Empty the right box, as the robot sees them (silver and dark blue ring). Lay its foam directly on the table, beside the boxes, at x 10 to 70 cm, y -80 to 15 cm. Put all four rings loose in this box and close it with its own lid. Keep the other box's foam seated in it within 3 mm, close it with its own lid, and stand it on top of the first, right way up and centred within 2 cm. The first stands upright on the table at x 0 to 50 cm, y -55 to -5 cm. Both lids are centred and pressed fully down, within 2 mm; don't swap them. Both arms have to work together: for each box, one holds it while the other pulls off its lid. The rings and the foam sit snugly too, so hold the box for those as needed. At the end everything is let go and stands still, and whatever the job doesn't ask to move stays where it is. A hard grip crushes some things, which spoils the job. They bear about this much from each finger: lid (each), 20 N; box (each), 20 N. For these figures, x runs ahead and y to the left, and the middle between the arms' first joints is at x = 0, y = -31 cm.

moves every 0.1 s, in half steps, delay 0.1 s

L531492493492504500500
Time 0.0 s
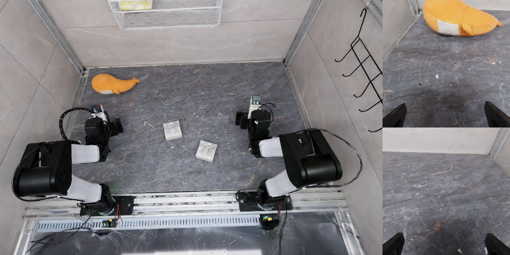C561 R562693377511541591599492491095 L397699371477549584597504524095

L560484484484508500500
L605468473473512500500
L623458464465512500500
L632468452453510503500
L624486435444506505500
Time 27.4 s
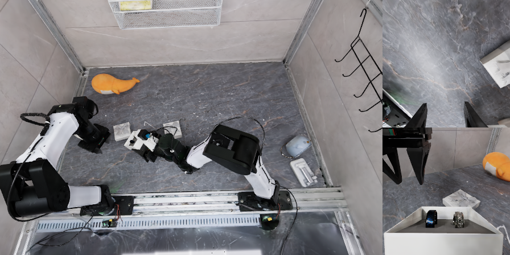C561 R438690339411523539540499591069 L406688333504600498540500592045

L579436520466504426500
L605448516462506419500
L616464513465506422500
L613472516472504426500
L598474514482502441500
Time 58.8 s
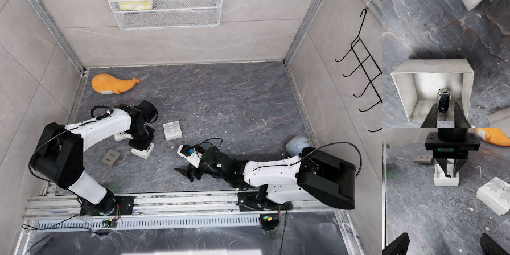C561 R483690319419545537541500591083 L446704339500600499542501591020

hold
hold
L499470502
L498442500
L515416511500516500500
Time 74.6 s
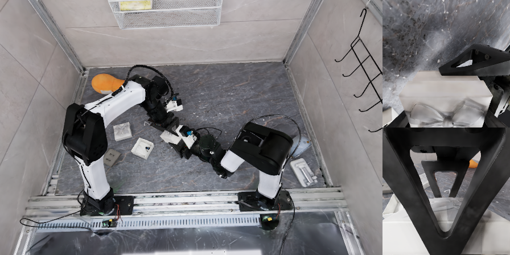C561 R477691345421523556558499582069 L475685346543584468570446453073

L473454515
L465452508
L453468511495490515500
L442490516497476530500
R501502504 L432518527499458546500
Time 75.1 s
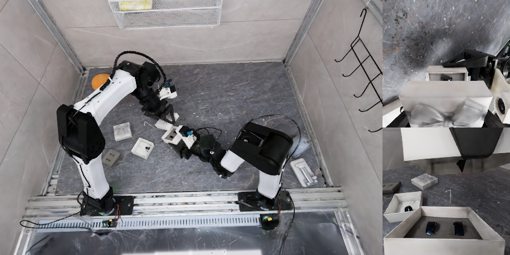C561 R476691345420522555557500582069 L470674353545586475572449453073

R501502504 L425528539503442555500
R501502504 L426536544508434560500
R501500504 L428542550513428563500
L435560545514432558500
L441580537513438554500
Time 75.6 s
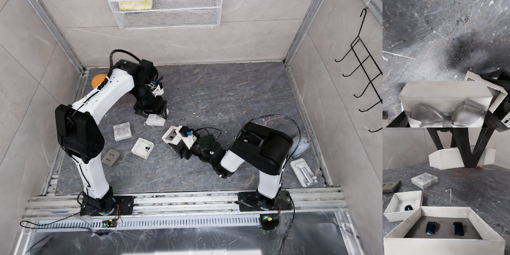C561 R476691344420523555557499582069 L459679361523597490595475481073

R499498504 L453578526511450545500
L466568521508462535500
R499498502 L479548515506476525500
L485538508502486518500
L487532499497494513500
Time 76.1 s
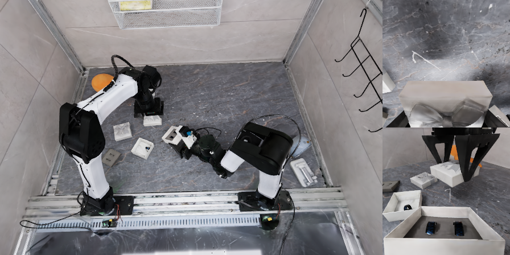C561 R476692345420523556557499582069 L453688366505600501600495506073

R499496502 L490528492495498512500
R499496502 L489528490495500512500
R498496500 L489528488495500512500
L491526490494500510500
L494516493495500505500
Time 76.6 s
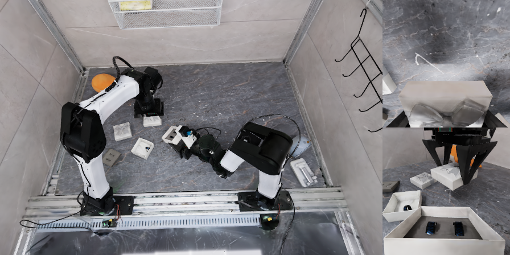C561 R476692345420523556557499582069 L452690366502600501600498508073

L498506499
hold
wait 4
L500522498
L500548498
L500566498
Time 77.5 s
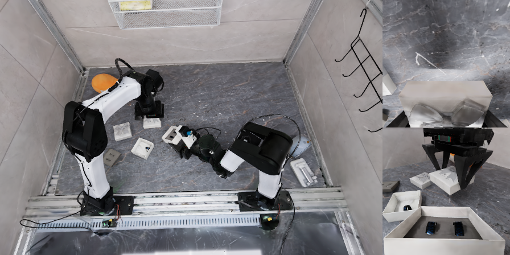C561 R476692345420523556557499582069 L451694365500600499600501508073

L503570505
L508564515
L508556517507500496500
L508542517507500496500
L508532515505500497500
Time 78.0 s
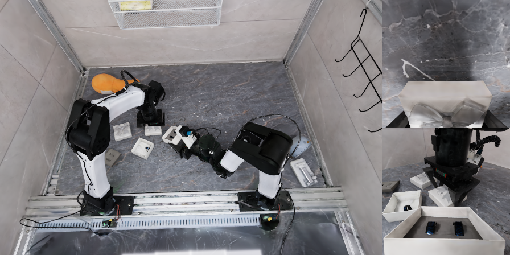C561 R476692345420523556557499582069 L451707363499600497600502508073

L508518515505500497500
L505510511
L504506507
L503504505
L501504504500500500512
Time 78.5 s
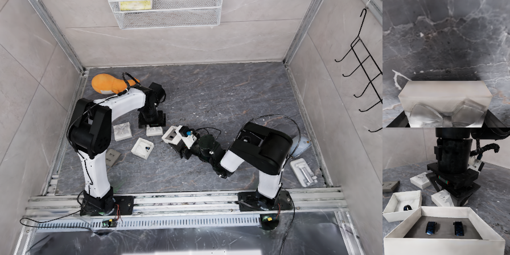C561 R476692345420523556557499582069 L451709365500600499600500508073

L500504502500500500512
L500502500500500500508
hold
hold
hold
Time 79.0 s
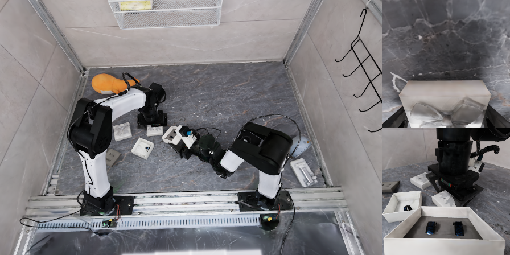C561 R476691345420523556557499582069 L451710365500600499600500508085

L500472500
L500446500
L501404498495490497500
L506366499492482494500
L513354485480460484495
L518358465464444480495
L521384441451430477493
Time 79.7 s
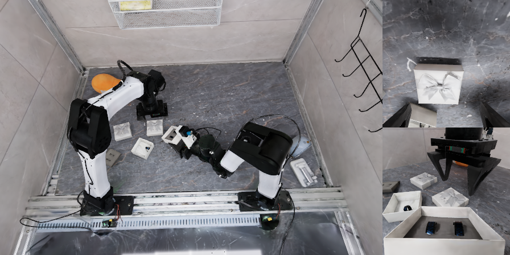C561 R476691345420523556557499582069 L454693368504600497598496518082

L529408425441424475493
L545446407434424475493
L563462403434422475493
L567472412443428475493
L567476420451434477493
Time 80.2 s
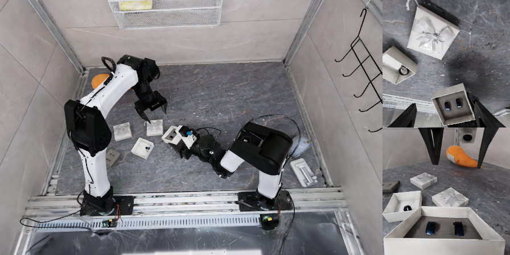C561 R476691345420523556557499582069 L461680359524594477580494560069

L558472435464448480493
L551460457479458480493
L536458479489472482493
L524464488495482487493
L514470490498490490493
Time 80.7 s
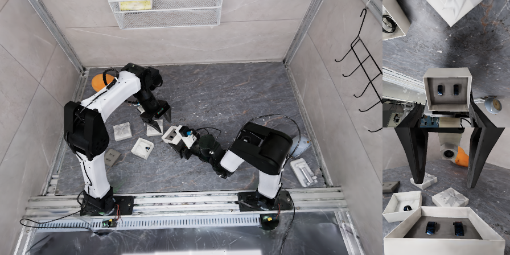C561 R476691345420523556557499582069 L469680350538586467561503579056

L510472489500494492493
L507472488500496492493
L507472488500498492493
L506474490501498494493
L504484493
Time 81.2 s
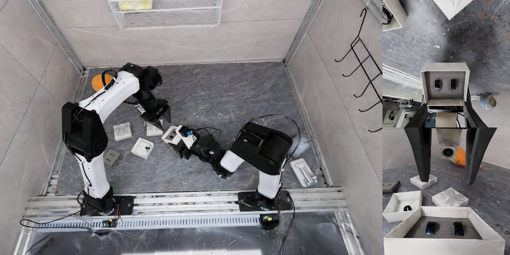C561 R476691345420523556557499582069 L470678350542585469558502581043

L502494493
L501498494
L497500497
hold
hold
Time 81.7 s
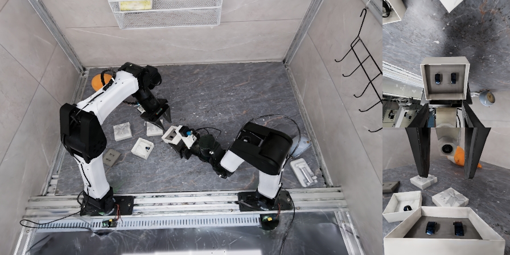C561 R476691345420523556557499582069 L470676349543585469558501582040

hold
hold
hold
L512514507500500500480
L526526512498498500480
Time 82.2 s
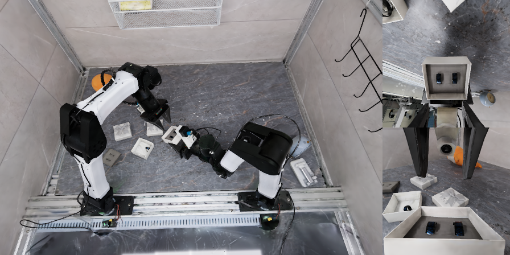C561 R476691345420523556557499582069 L470676349543584468558502582035

L532540507500498500490
L537556501
L533562498
L529558499
L526544506
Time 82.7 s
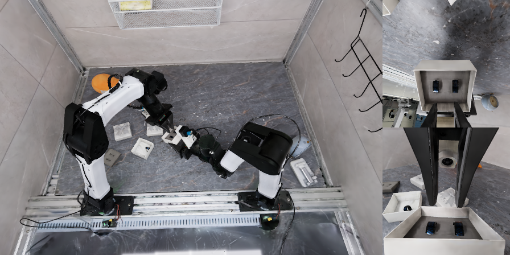C561 R476691345420523556557499582069 L474682346542585467558503582021

L522538507
L516528508
L513522509
L510518508
L508516506
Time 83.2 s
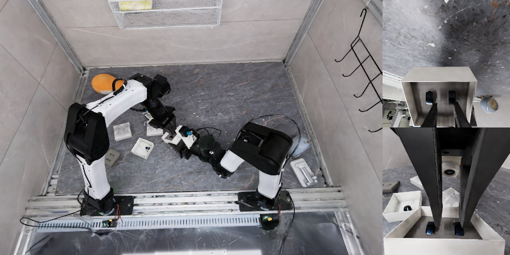C561 R476691345420523556557499582069 L477685346543585469557502582021

L507516504
L507516504
L505516503
L502514501
L502512501
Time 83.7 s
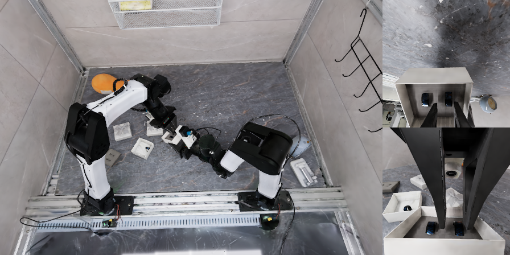C561 R476691345420523556557499582069 L477686347543585469557501582021

L500508502
L500502500
hold
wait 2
L500498500500500500494
L500498500500500500494
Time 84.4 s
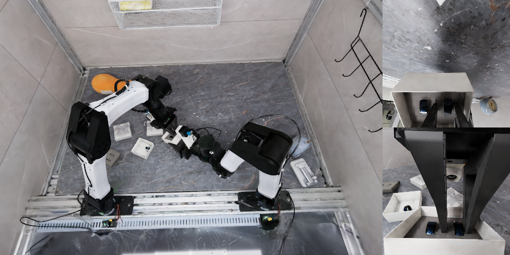C561 R476691345420523556557499582069 L478687347543585468557502582019

L500498500500500500490
L500498500500500500491
L500498498498500500493
L498498499498500500495
L498498499498500500495
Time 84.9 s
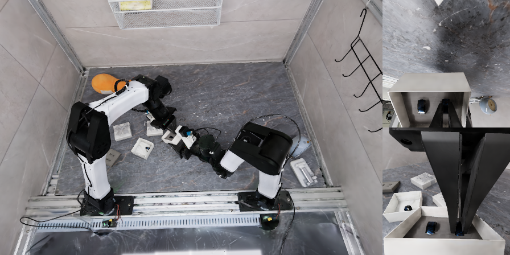C561 R476691345420523556557499582069 L478687347543585469557501582007

L498498499498500500495
L493490504498500500504
L485480508
L482472511
L478466511
R502504500 L471452517
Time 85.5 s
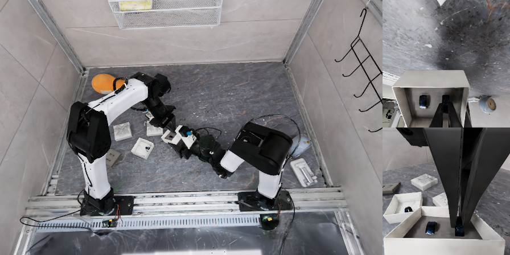C561 R476691345420522556557499582069 L477685348543584468556502583007

R502504500 L464442523
R502504500 L436452507507498511500
L410468485511496522500
L376494454520492540500
L355496444533488550500
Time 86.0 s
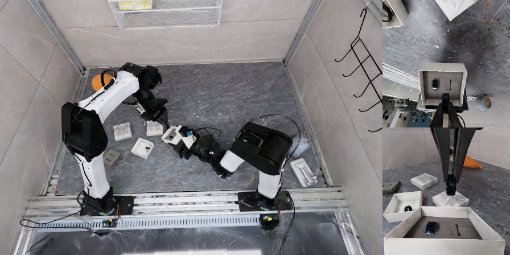C561 R476691345420523556557499582069 L468678349540587470554505584007

L352518449542488556500
L361542468547486557500
L390568489543486551500
L416580510539486544500
L443566526535488533500
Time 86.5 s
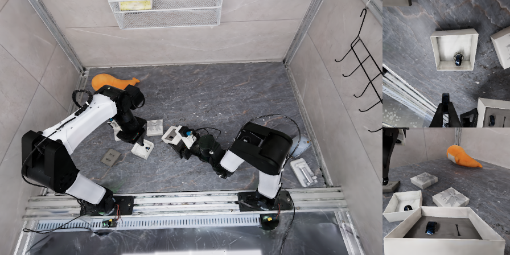C561 R476692345420523556557499582069 L443685333512598484547508588007

L460550532532490523500
L478522536530494513500
L488504534527498508500
L493494530522498505500
L493494522517500504500
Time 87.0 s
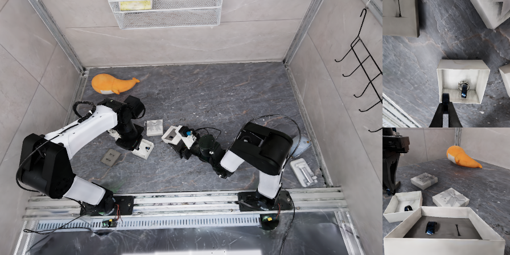C561 R476691345420523556557499582069 L438694334502600493542506590007

L492494518514500505500
L492494516514500505500
L493494512511500503500
L496496507507500502500
L497500503
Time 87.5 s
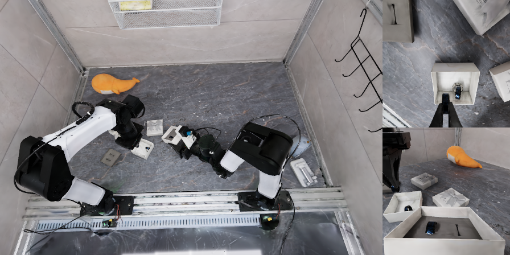C561 R476691345420523556557499582069 L437693336500600499542501591007

hold
hold
hold
hold
L500522500
L498542500498496499500
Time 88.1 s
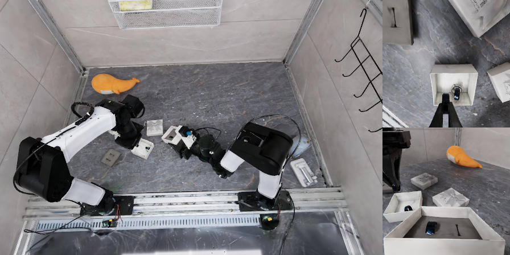C561 R476691345420523556557499582069 L437693337500600500542500591007

L499554502
L501556506
L505548511
L505538511
L505524511
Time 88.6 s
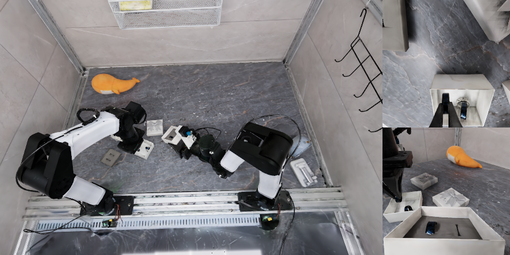C561 R476691345420523556557499582069 L436702336499600499542502591007

L504514509
L503508505
L500508502
L500508500498498500514
L500508500498498500513
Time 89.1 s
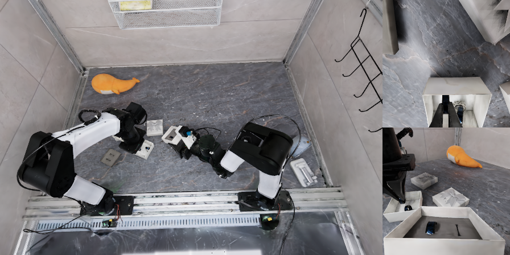C561 R476691344420523556557499582069 L437703337500600501542499591009

L500506498498500500509
L500504498
hold
hold
L500478500
